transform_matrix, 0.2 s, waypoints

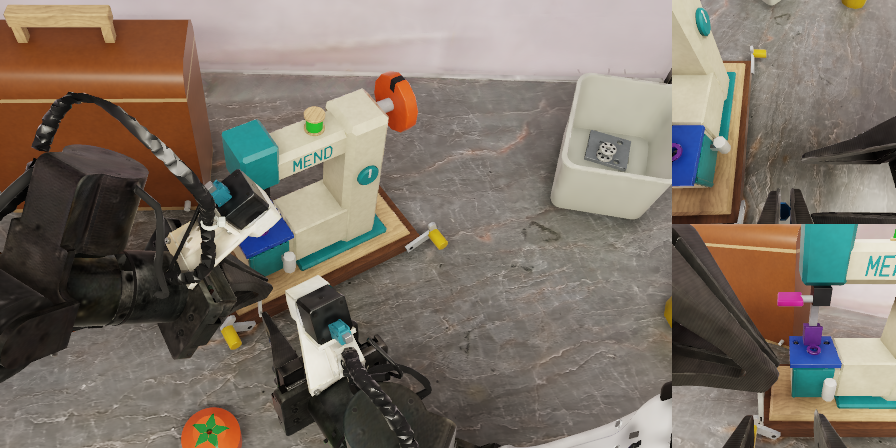R 256 18 144, 86 50 -11, 50 -87 0, 33. L 273 49 171, 36 -72 -59, -88 -47 4, 5. Camera -29 0 681, 59 -4 -81, -2 -100 4
right matrix: 0.097 0.501 0.860 0.256 0.060 -0.865 0.498 0.018 0.993 0.003 -0.114 0.144; gripper: 0.033
left matrix: 0.308 -0.881 0.358 0.273 -0.504 -0.470 -0.724 0.049 0.807 0.042 -0.589 0.171; gripper: 0.005

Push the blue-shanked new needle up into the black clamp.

right matrix: 0.100 0.503 0.859 0.256 0.060 -0.865 0.499 0.019 0.993 0.002 -0.117 0.144; gripper: 0.034
left matrix: 0.323 -0.869 0.375 0.283 -0.476 -0.492 -0.729 0.042 0.818 0.057 -0.573 0.175; gripper: 0.000
